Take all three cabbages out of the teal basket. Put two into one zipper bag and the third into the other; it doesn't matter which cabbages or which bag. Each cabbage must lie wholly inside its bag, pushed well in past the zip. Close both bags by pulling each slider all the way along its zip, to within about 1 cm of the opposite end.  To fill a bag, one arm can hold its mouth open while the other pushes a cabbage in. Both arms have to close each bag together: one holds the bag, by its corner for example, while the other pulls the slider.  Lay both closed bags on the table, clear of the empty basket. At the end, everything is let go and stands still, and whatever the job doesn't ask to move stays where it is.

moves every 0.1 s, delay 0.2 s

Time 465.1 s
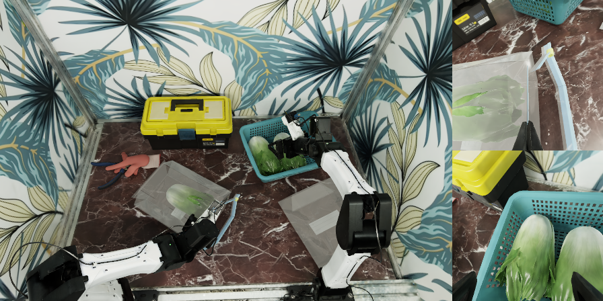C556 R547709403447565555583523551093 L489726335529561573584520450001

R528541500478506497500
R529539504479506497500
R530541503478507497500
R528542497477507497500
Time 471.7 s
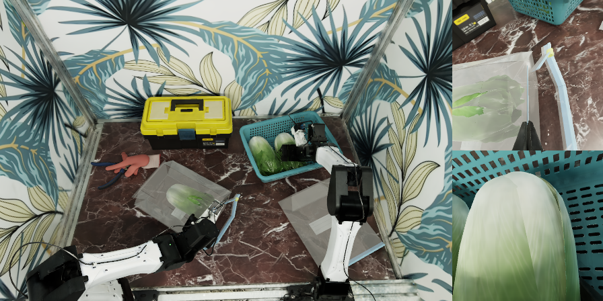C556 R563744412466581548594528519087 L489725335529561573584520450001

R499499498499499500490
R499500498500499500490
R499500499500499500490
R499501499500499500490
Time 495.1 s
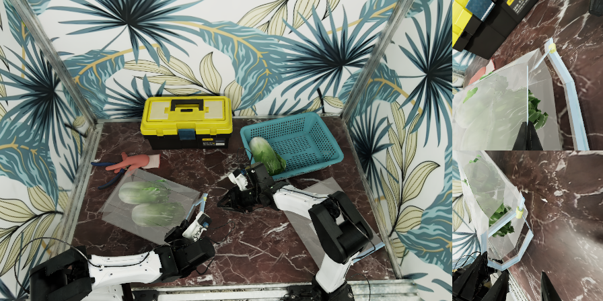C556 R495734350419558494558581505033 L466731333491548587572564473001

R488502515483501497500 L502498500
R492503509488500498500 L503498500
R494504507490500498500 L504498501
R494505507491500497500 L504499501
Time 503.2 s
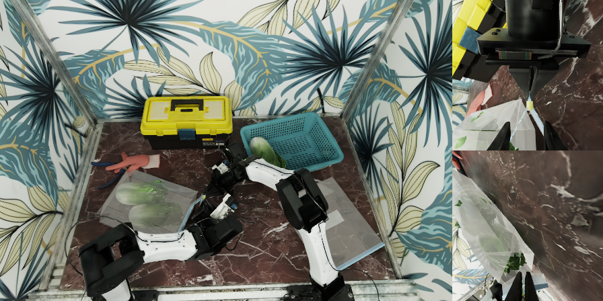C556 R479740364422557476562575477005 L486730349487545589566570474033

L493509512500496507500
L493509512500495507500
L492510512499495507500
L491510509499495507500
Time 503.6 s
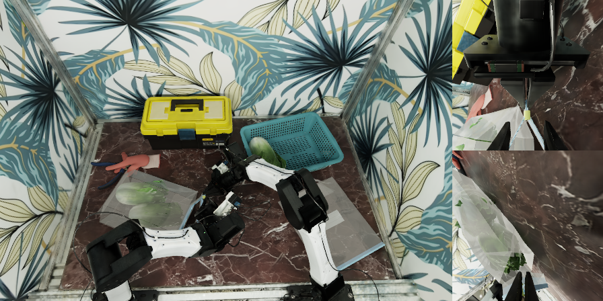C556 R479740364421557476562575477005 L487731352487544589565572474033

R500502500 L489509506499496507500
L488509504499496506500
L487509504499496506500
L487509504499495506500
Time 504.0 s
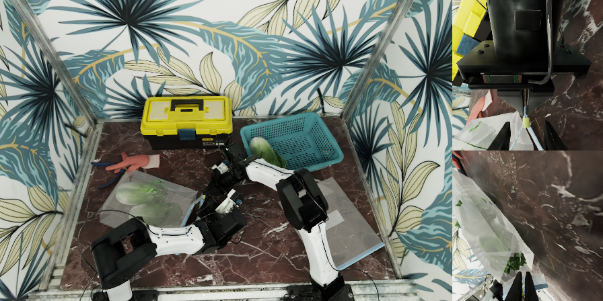C556 R479740364421557476562575477005 L488731354486544589564572474033

L487509504499495506500
L488508503499496505500
L491505500499497503500
L495503499
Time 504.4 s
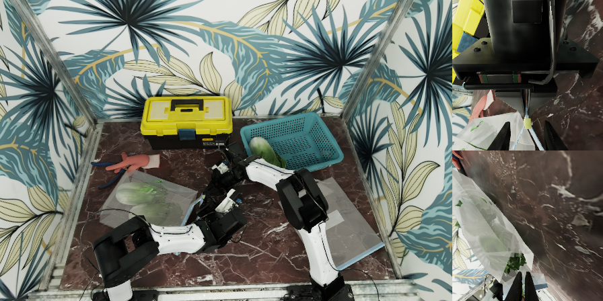C556 R479740364421557476562575477005 L487732354483543588562574476033

L497502499
hold
hold
hold
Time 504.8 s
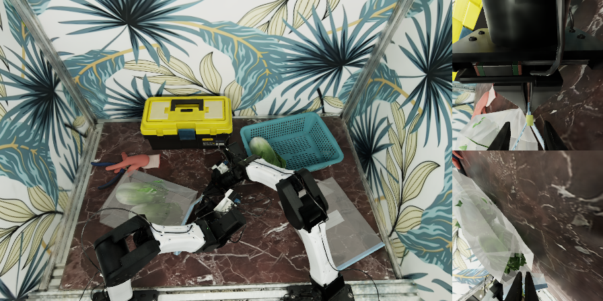C556 R479740364421557476562575477005 L485733354480544588561575476033

hold
L499504504
L498508508
L498508508
L498508506
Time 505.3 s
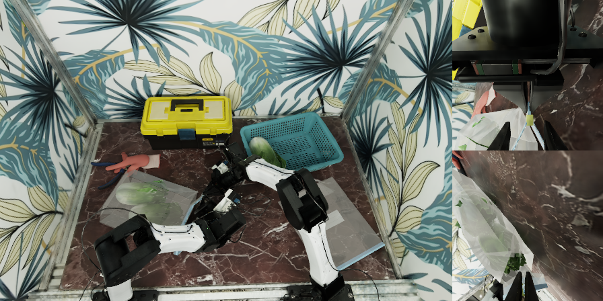C556 R479740364421557476562575477005 L484734355479544588562575477033

L499507503
L497509502499503500500
L495511501498503501500
L495512501498503501500
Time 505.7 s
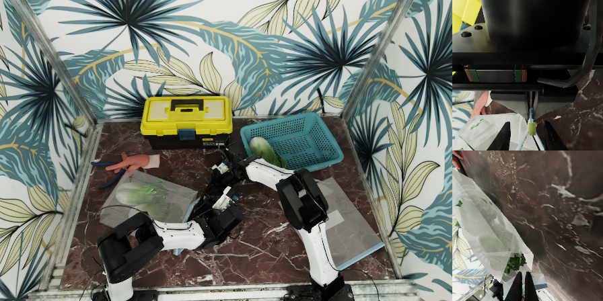C556 R479740364421557476562575477005 L483735358478542588562575479033

L497512501498503500500
L499511500498504500500
L501509499498504500500
L502507498498504500500
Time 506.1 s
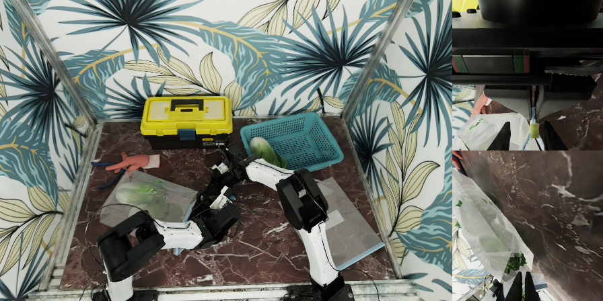C556 R479740364421557476562575477005 L481737359477542588562576480033

L503506498498504500500
L502507497497504500500
L502507497497503500500
L502506497498503500500
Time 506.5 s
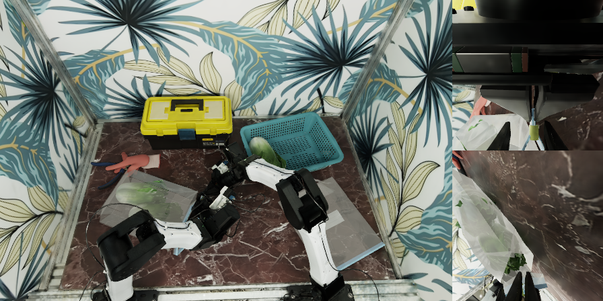C556 R479740364421557476562575477005 L481737359478542588562576479033

L502503499
L501502499
hold
hold
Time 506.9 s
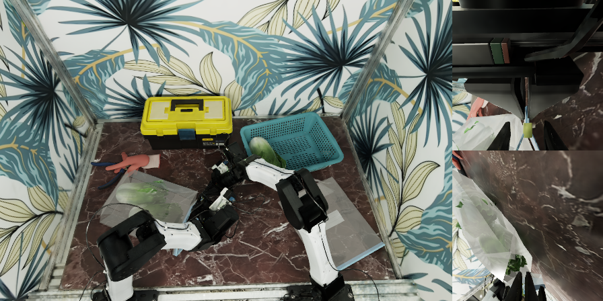C556 R479740364421557476562575477005 L481738358480543588561575477033

hold
hold
L500500500500500500467
L499500500500499500467
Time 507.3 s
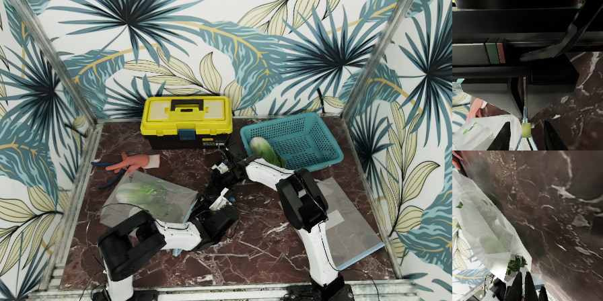C556 R479740364421557476562575477005 L481738358481544588561575476033

L500501499499500500487
L500500499500499500493
L500500500500499500493
L499500500500499500493
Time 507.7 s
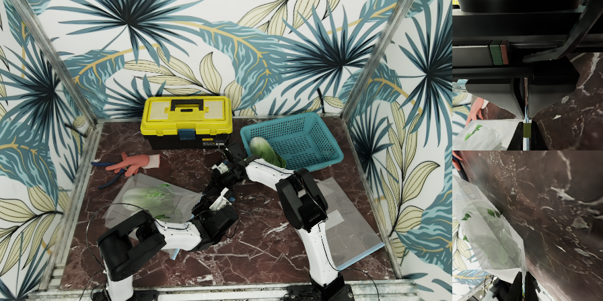C556 R479740364421557476562575477005 L481738358481543588561576476008

hold
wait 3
L496500491
L492500482
L486500472
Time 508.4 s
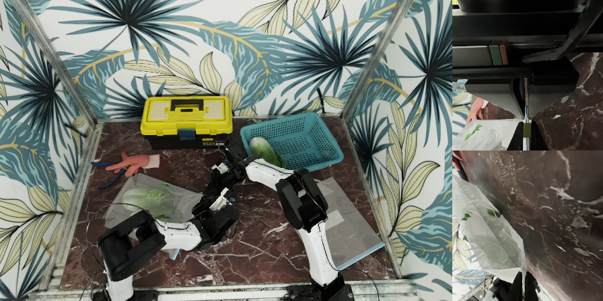C556 R479740364421557476562575476005 L481738358480544588561576476008

L481500465
L479500459
L478500457
L482500467
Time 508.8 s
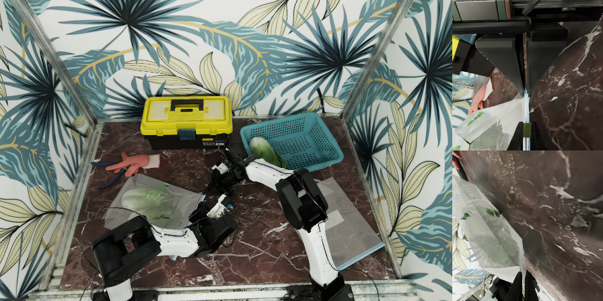C556 R479740364422557475562575477005 L479738351480543588561576477008

L482500468
L481499466
L478499460
L477499457
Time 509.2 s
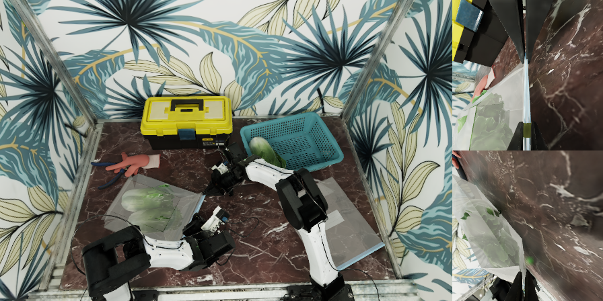C556 R479740363422557475562575477005 L474738339480543588561576477008

L476499455
L476499455
R501499502 L476498456
R501499502 L476498458
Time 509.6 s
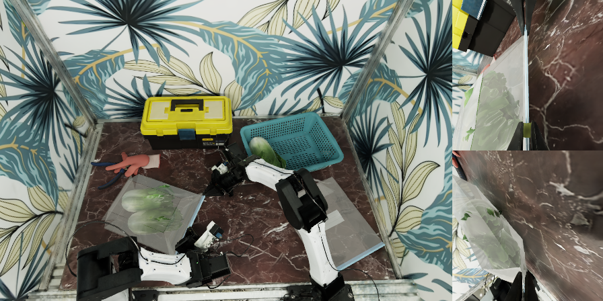C556 R479740363422557475562575477005 L469738325480543588561576477008

R500499502 L481498471
L483499475499498498493
L485499477499497498493
L487499479499497498493
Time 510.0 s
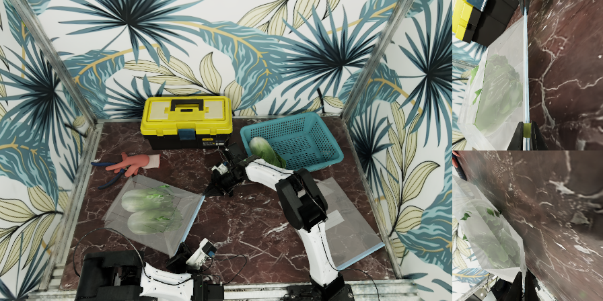C556 R478740363422557474562575476005 L465738314481542589560576477008

L488499481499497498493
L489499484499497498493
L490499486499497498493
L492499489499497498493
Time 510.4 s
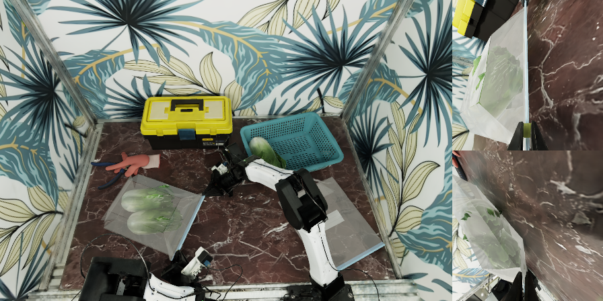C556 R478740363422556475562575476005 L462738308482542589560576477008

L492499490499497498493
L493499490499497498493
L492499490499497498493
R501500502 L492499489499497499493
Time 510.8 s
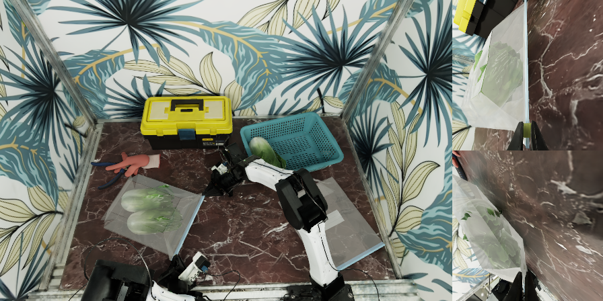C556 R478740363422556474562575476005 L461738305482542589561576477008

R503500504 L493500490498497499493
R504501506 L494500493498497499493
R506501507 L495500495498498499493
R506501508 L495500495498498499493
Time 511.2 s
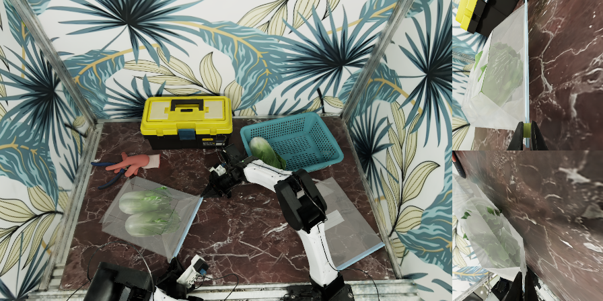C556 R477740361422556473562575476005 L461738304481541589561576478008

R506501508 L495500496498498500493
R506501508 L495500496498498500493
R506501508 L495500496498498500493
R506501509 L495500496498498500493
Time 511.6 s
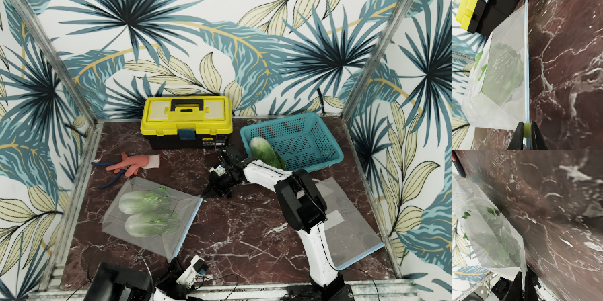C556 R477740361422556473562575476005 L460737303482541589561576478008

R505501508 L496500497
R506501509 L496500497
R505501509 L496500497
R505501509502502499534 L497500499
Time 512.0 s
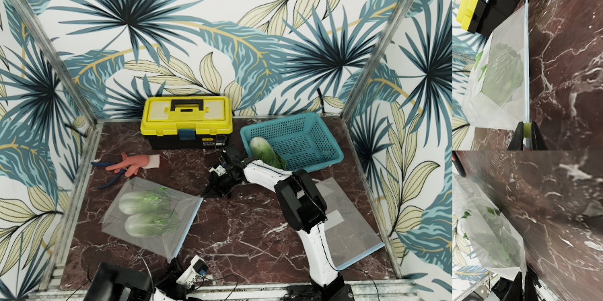C556 R477740361422556472562575476005 L460737303482541589562576478008

R506501509502502499534 L498500501
R507495501503501500523 L499501504
R500483488503497505500 L500501505498498500493
R492476475506499507500 L501501506
R485467471511501509500 L503501507
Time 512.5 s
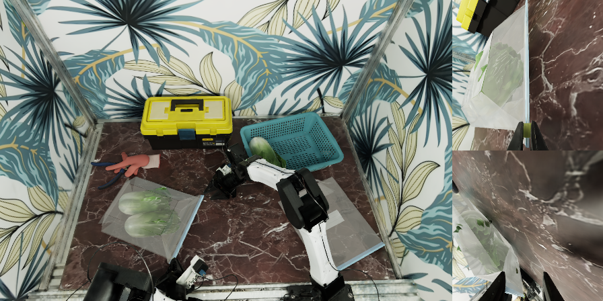C556 R483744363425562476567568470037 L460737303481541589562576478008

R478465476516503511500 L504501505
R472467484518504512500 L504500503
R471472492518505512500 L504500502
R473475493517505512500 L504499502
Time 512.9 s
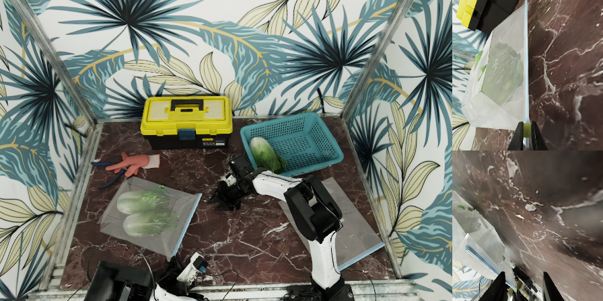C556 R486743352426565482567567468037 L460738305479541589561576479008

R473474491519507512500 L504499502
R472472489520507513500 L504499501
R472470490520507513500 L503500501
R473468498518504513500 L503501501
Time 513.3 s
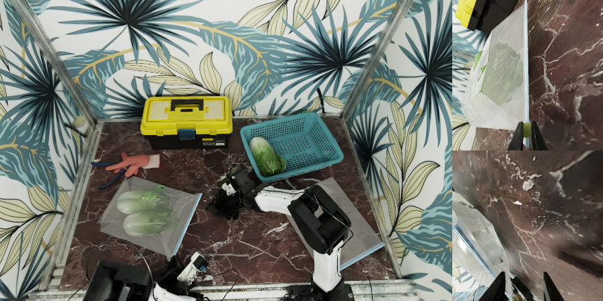C556 R484745346425566498564571469037 L460737305479542588561576478008

R475468501516503515500 L503501500
R477470500515501515500 L502501500
R477472495514500515500
R476471492513498515500
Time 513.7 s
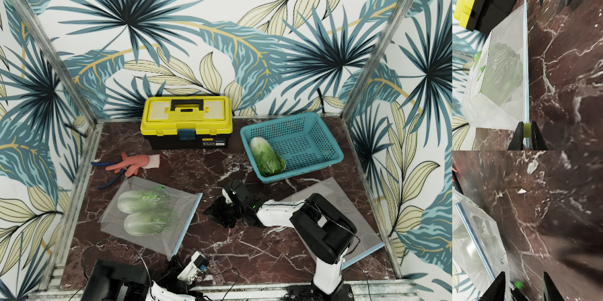C556 R483744344424564511559575471037 L460738305479543588561576477008

R476469493514498516500
R476468492514498516500
R477468493513497515500
R477467496511496514500
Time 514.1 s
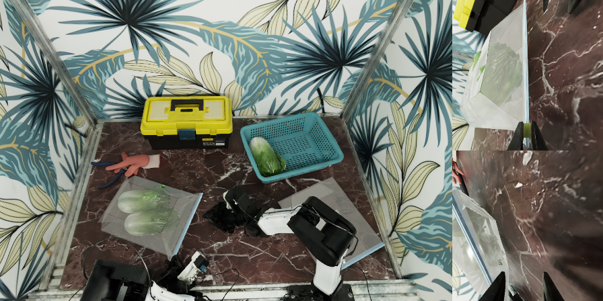C556 R482746342422560518555579472037 L461738306480543588562575477008

R478467499510495513500
R480469498509494511500
R481471495508493510500
R481473494507493510500
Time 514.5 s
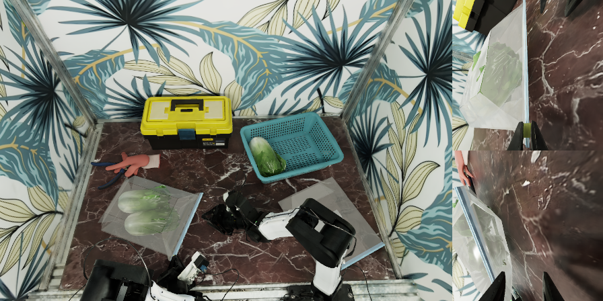C556 R481744342421557522551582474037 L461738306480543588562575477008

R483475495507494509500
R488481497505495507500
R492488498503496504500
R496494499502497502500
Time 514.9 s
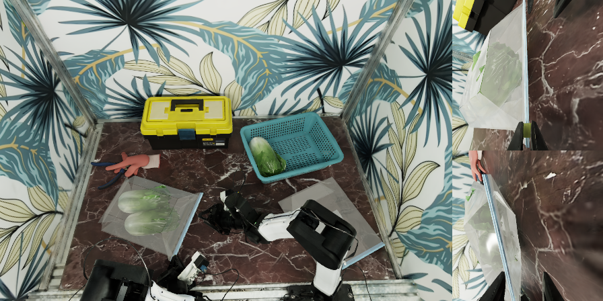C556 R478740341417551522547585479037 L461738305480543588562575477008

R497497500
R498498500
hold
hold
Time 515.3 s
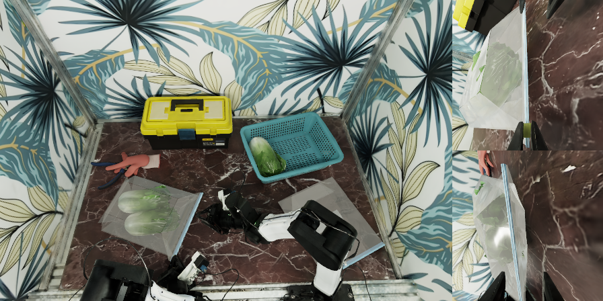C556 R477738340415549520546587482037 L461738305480543588562575477008

hold
hold
hold
hold
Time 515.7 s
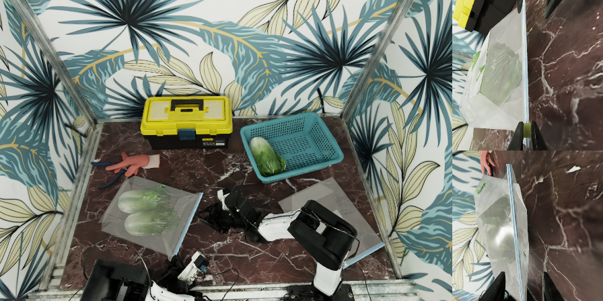C556 R476737341415548520545587482037 L461738305480543588562575477008

R501502500
R495500503
R489499506
R489499505
R490508505
R494520503497502496500
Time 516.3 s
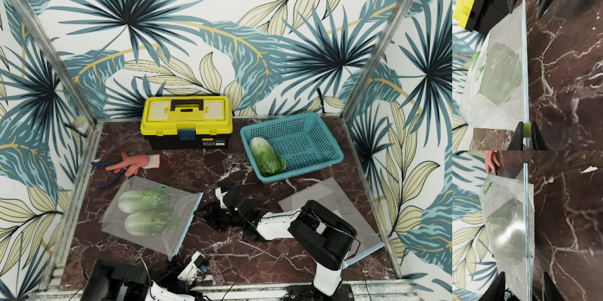C556 R473732342413545521543589485037 L461738305480543588562575477008

R495525503496502495500
R498522502496502496500
R498518503497502497500
R497516504497502497500
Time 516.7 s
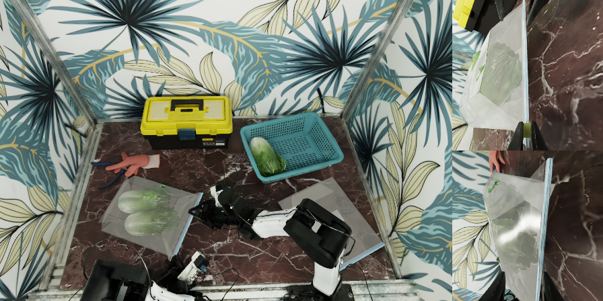C556 R470734342413546520543589485037 L461738305480543588562575478008

R495517505497502497500
R495518504497502497500
R497519503497503497500
R500518502497503497500
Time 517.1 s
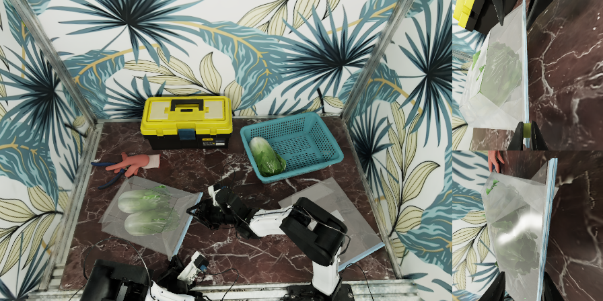C556 R468735343413546519544589485037 L461738306480543588562575478008

R501516502497503498500
R502513503497503498500
R502513503497502498500
R502512503498502498500
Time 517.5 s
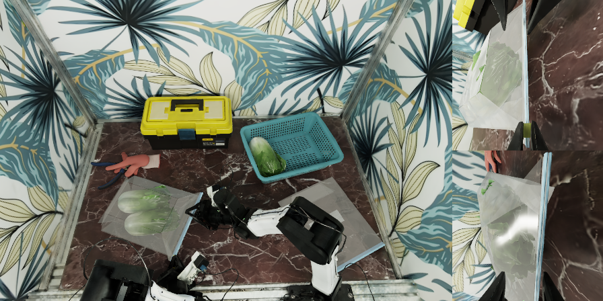C556 R467736343414547519544588485037 L461738306480543588562575478008

R502513503498502498500
R502512502498502498500
R502507502
R501501502
R501499502
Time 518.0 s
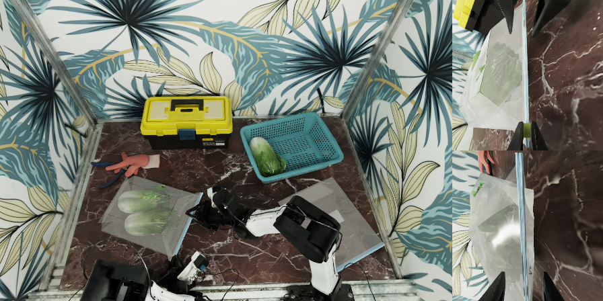C556 R468740343415549519546587482037 L461738306480543588562575478008

hold
hold
hold
R500500500500500500463
R500500500500500500463
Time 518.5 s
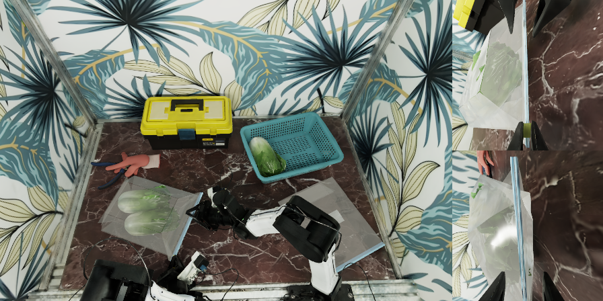C556 R468739344415549520546587482037 L461738306480543588562575478008

R500500500500500500484
hold
hold
hold
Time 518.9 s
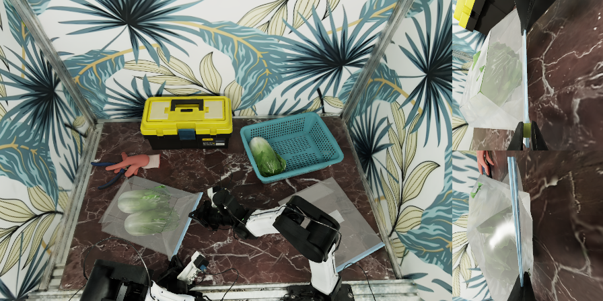C556 R468740343415549520546587483001 L461738306480543588562575478008

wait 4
L501500500500500500521
L501500500500500500521
L501500500500500500516
hold
hold
hold
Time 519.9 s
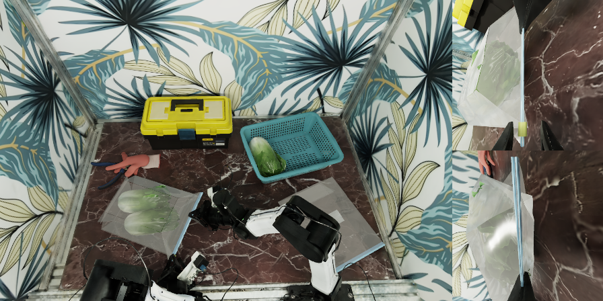C556 R467739344415548520545587483001 L460738305480543588563575478027

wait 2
L511488496
L520478492
L517479493
R486501496501494503500 L505472496502507501500
R472500492502487507500 L493466499504513501500
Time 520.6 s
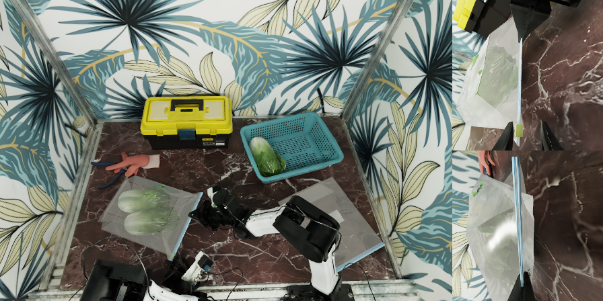C556 R467739344415548520545587483001 L468734304483545588567571477027

R459500490503482510500 L491456500505519498500
R452498484503478513500 L491451502507523497500
R462495481503480511500 L492464504507518501500
R461493479503483509500 L495479505507512505500
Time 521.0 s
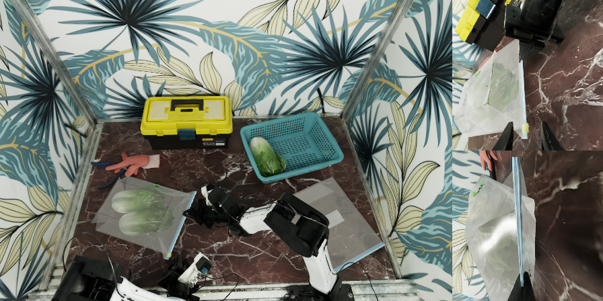C556 R460741345412544515542590486001 L466725302496545589569566470027

R459494479503485506500 L498492505507506508500
R463494482502488505500 L498497503506504507500
R462499482501489504500 L498498503505503506500
R462504482500490502500 L498498503505503505500
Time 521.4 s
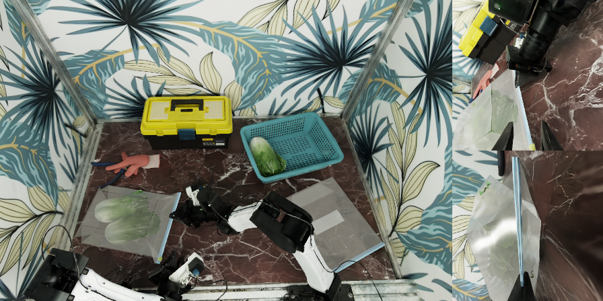C556 R446740342407536504536593493001 L465718303506543590567566464027

R464505485500491501500 L499498502505503505500
R462505484500491501500 L499499502504502504500
R465507483499491500500 L500499501502502502500
R466508485499492500500
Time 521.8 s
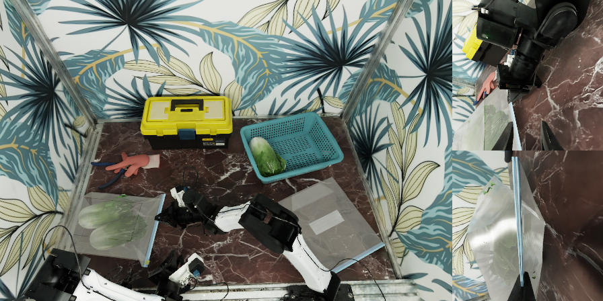C556 R435740340406534499534594496001 L465718303506540591563569465027

R478508486499493499499
R482508486498494499499
R484508486498494499499
R482508487499494499499
